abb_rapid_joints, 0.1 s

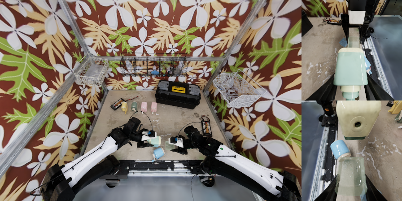R joints 43 49 26 -28 -29 -30, 113 -82 106, 5 72 -69, 100 -9 -2, 52. L joints -39 59 36 -28 40 37, 134 54 154, -5 -81 -59, -100 4 2, 54. Camera -44 63 795, 63 0 -78, 0 -100 0
T_ROB_R: MoveAbsJ [42.8,49.2,26.0,-27.8,-28.9,-30.3], vmax, fine, tool0;
T_ROB_R: g_MoveTo 52.4;
T_ROB_L: MoveAbsJ [-38.9,58.8,36.3,-27.6,40.3,36.8], vmax, fine, tool0;
T_ROB_L: g_MoveTo 53.8;

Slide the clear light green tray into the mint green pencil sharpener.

T_ROB_R: MoveAbsJ [43.2,49.3,27.9,-26.6,-29.1,-29.4], vmax, fine, tool0;
T_ROB_R: g_MoveTo 11.3;
T_ROB_L: MoveAbsJ [-39.8,59.0,35.9,-26.0,41.6,37.4], vmax, fine, tool0;
T_ROB_L: g_MoveTo 12.6;
